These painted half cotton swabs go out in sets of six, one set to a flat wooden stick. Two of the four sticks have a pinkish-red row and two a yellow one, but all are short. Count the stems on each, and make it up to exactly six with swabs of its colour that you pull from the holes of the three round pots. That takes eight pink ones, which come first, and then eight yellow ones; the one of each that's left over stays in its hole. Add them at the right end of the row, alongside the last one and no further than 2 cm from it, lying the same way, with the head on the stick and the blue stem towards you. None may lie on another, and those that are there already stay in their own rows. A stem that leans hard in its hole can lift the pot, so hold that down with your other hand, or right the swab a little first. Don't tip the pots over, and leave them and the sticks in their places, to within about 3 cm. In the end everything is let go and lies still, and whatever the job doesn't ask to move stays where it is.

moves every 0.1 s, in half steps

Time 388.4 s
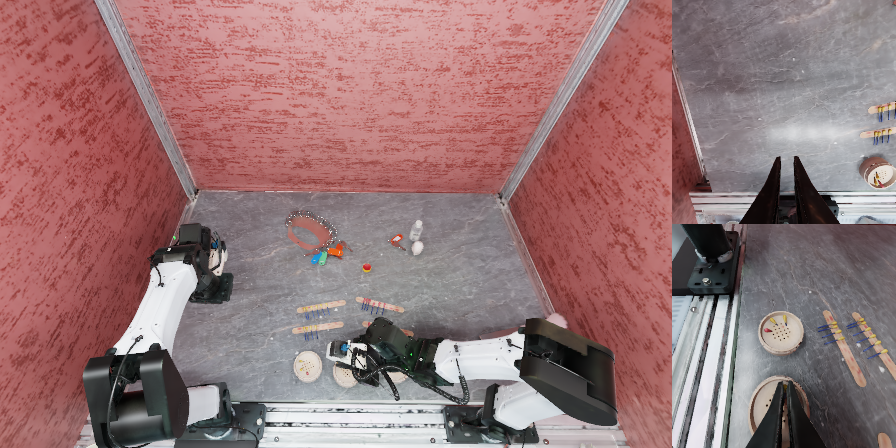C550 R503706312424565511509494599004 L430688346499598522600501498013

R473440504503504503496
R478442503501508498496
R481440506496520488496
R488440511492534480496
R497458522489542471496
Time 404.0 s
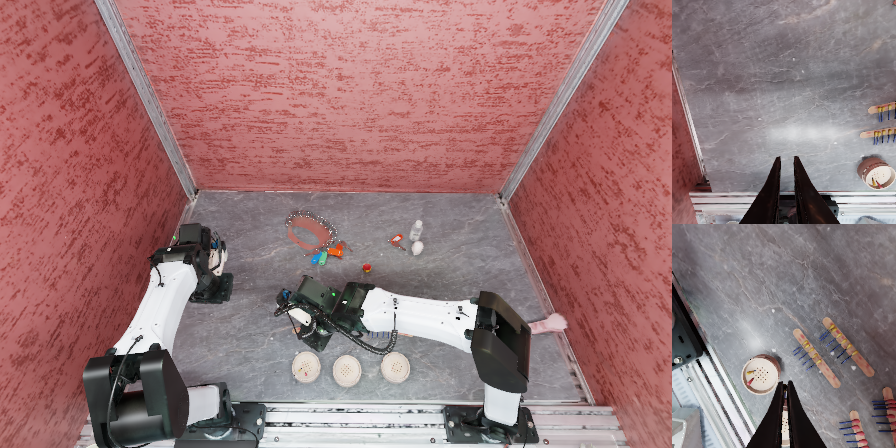C550 R486695327462592514550507586004 L430688346499598522600501498013

R549508548483556473496
R549508543482554473496
R546510538478552476496
R546510534474552477496
R549512531473552479496
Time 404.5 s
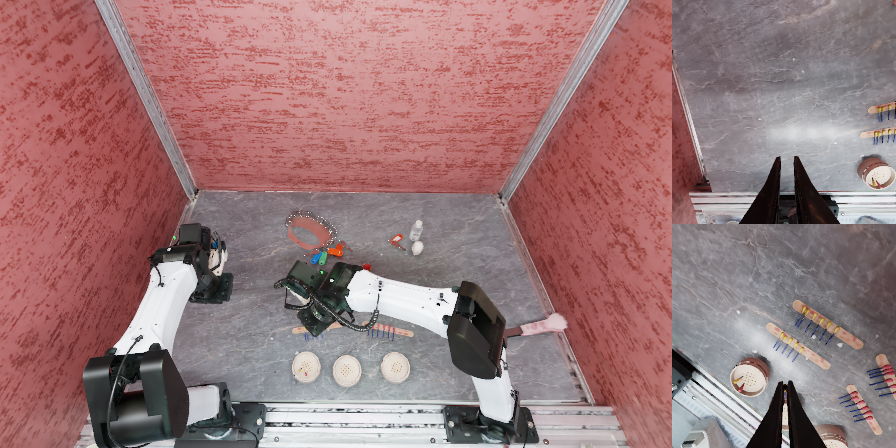C550 R490698334479597511574509566004 L430688346499598522600501498013

R546514528471552480496
R543518523470552482496
R539520521470550484496
R537524516469550486496
R532526513466550487496
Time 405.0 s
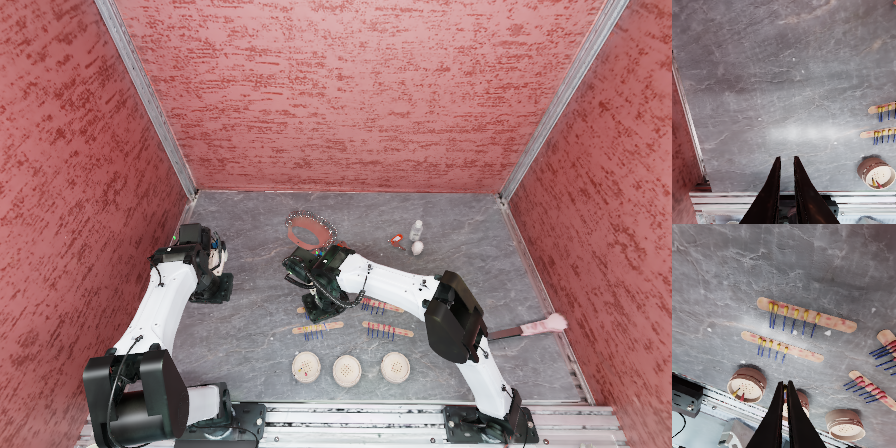C550 R495703339489599498591511540004 L430688346499598522600501498013

R525528508470544488496
R520530504473538491496
R517534499482526492496
R515534499489516494496
R512530502495510496496
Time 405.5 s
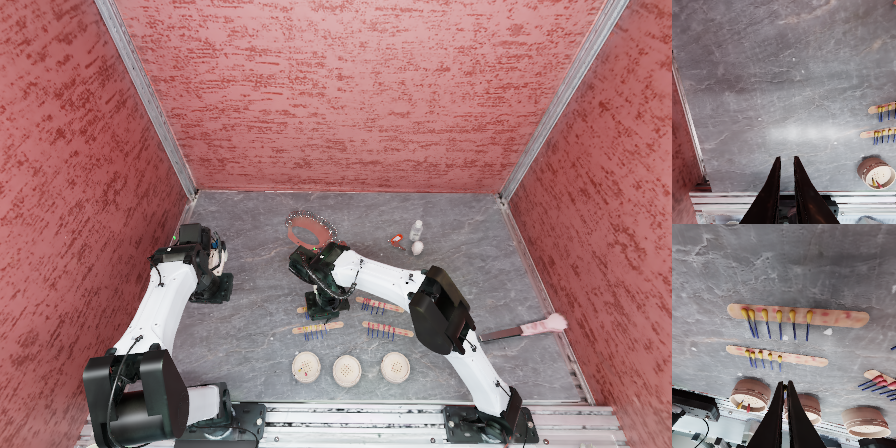C550 R496709339492599488597511523004 L430688346499598522600501498013

R511530504497506497496
R511530504497506497496
R513530504497504497496
R513530504497504495496
R513524504
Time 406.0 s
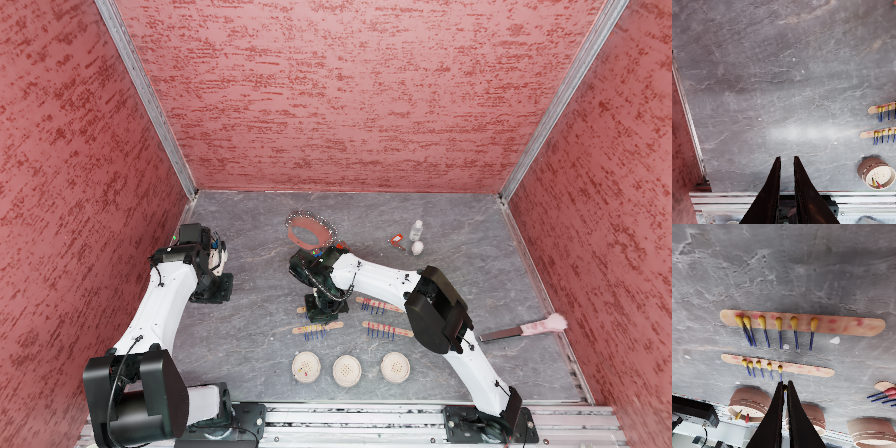C550 R495713339491599487597512522004 L430688346499598522600501498013

R513524504
R514524502
R514520502
R516518501
R516514501
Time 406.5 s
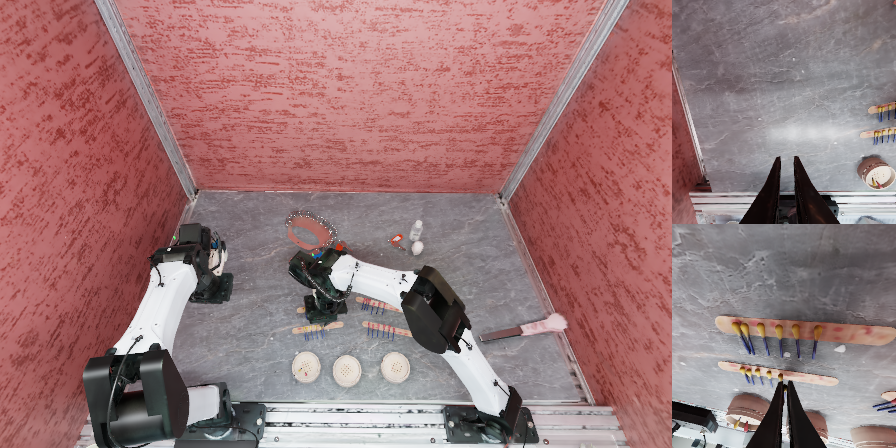C550 R494715340491599487597512522004 L430688346499598522600501498013

R518512502
R519510500
R517510499
R516508501
R511504504
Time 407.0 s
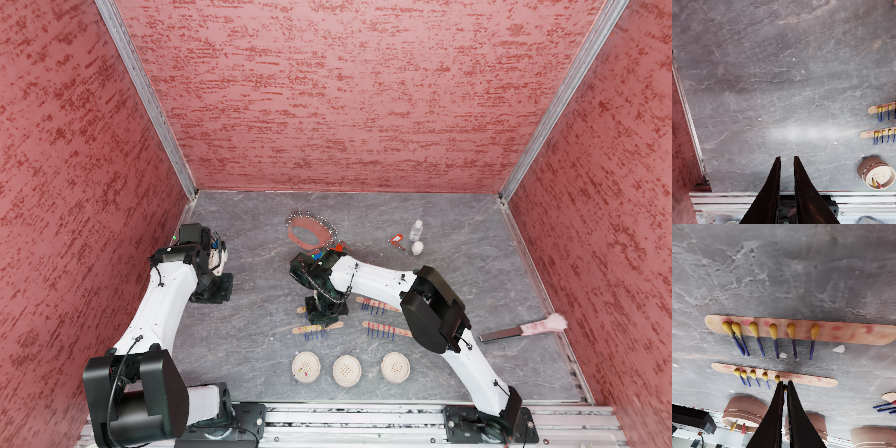C550 R495716339492599487597511521004 L430688346499598522600501498013

R509502505
R508502503
R506502502
R504502499
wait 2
R503500499500498500514
R501500498500498500505
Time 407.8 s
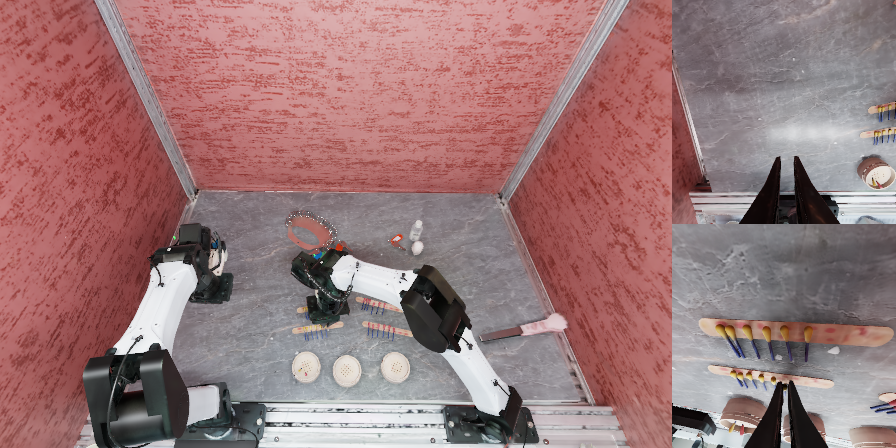C550 R496716340492599486597510520009 L430688346499598522600501498013

hold
hold
R494472504503500505500
R489448507506500508500
R494432500511498506500
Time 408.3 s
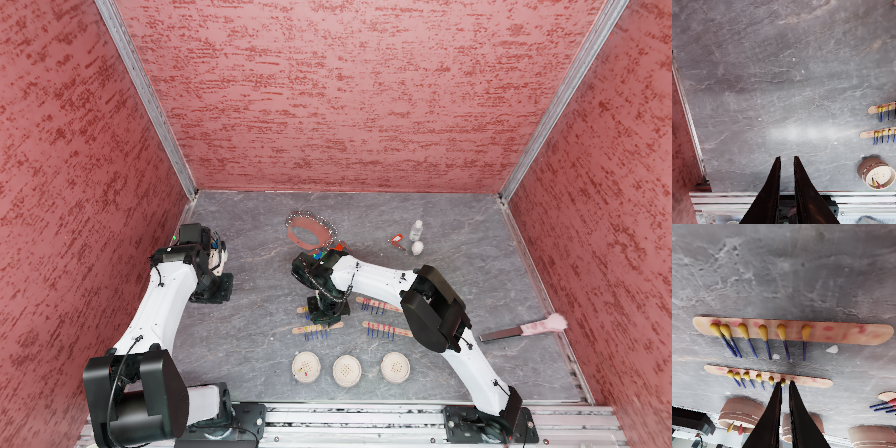C550 R497716339493599486597509520008 L430688346499598522600501498013

R498416493518498504500
R504390482529498507540
R509370473536500512540
R519380454536500512533
R525400449535502509513
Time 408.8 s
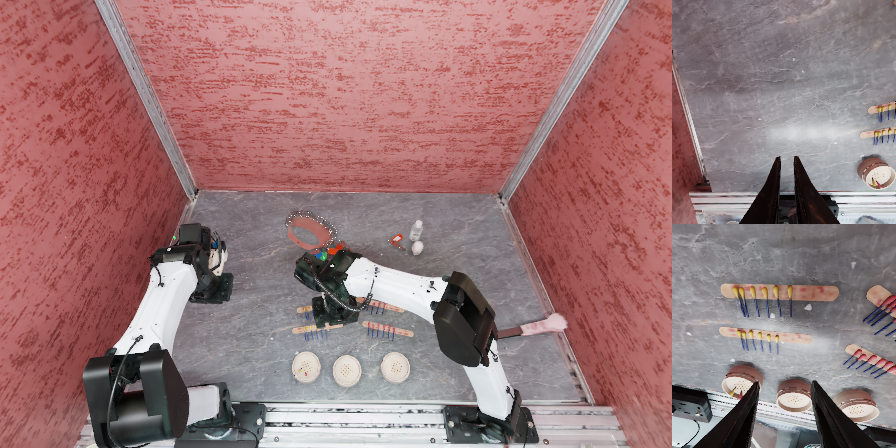C550 R502701333493600498597507523056 L430688346499598522600501498013

R523432461529504507507
R525450462527506507500
R528456459528506509500
R526456460526506511500
R516452463529504514500
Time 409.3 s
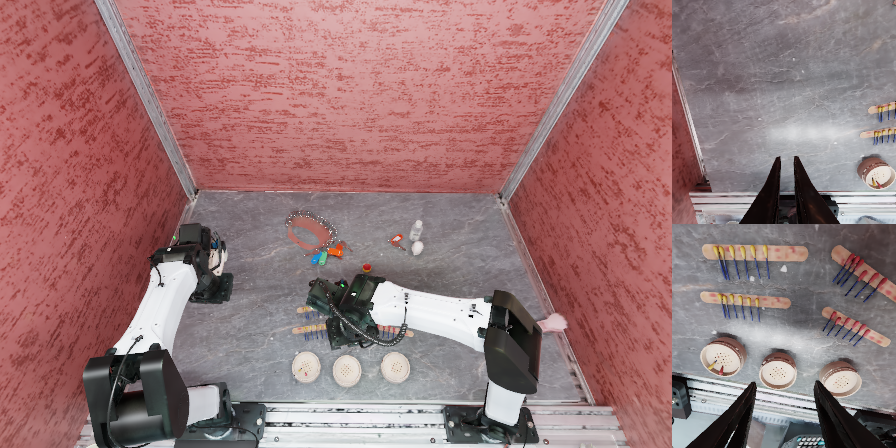C550 R511696322496599510597502523059 L430688346499598522600501498013

R507458473529506516500
R510468476527506513500
R502470486523504512500
R498472493522504511500
R497476497522504511500
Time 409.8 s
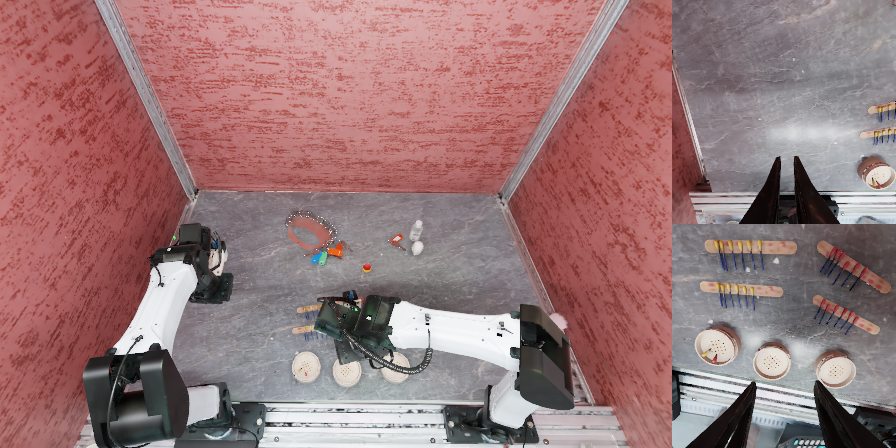C550 R515694316495598520597500522059 L430688346499598522600501498013

R498478493522504511500
R498478493520504511500
R495476496520504511500
R494478498520504511500
R495482496522502509500
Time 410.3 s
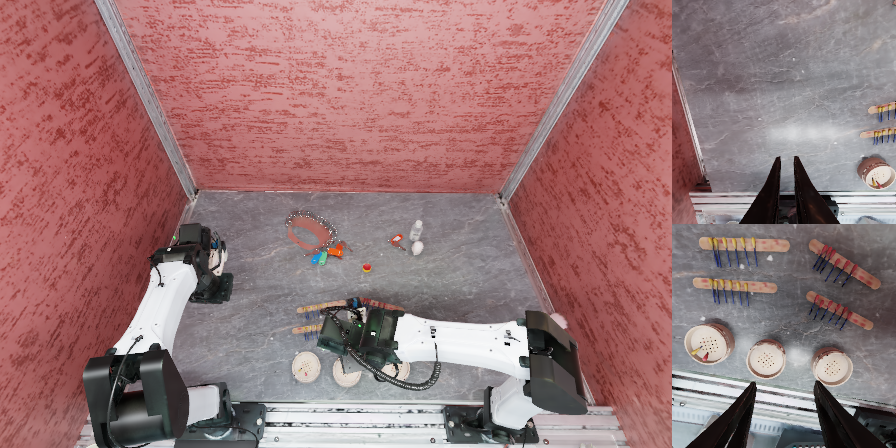C550 R517695313497597526598497522059 L430688346499598522600501498013

R494480498520502511500
R491478503517502512500
R487474508513502513500
R486474510513502513500
R485474508511502512500
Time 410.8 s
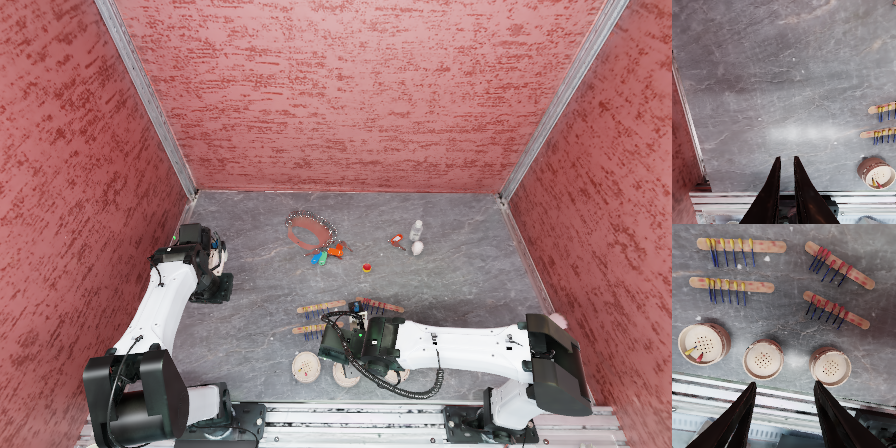C550 R518696313498595530598496521059 L430688346499598522600501498013

R485474506509502511500
R488478504507500511500
R491484503506500508500
R493492502
hold
